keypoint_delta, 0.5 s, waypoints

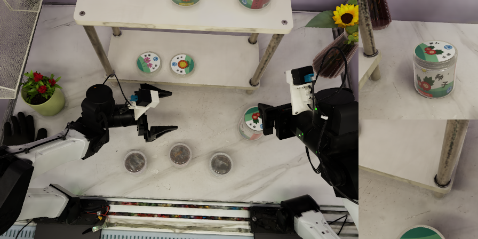R 234 600 275, -20 62 76, 97 0 25, 91. L -25 692 294, 97 15 16, 16 5 -99, 91. Camera 868, 0 93 36, 100 0 0

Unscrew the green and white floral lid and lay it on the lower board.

R504539501516563428525564426 L517533501460458409541464416
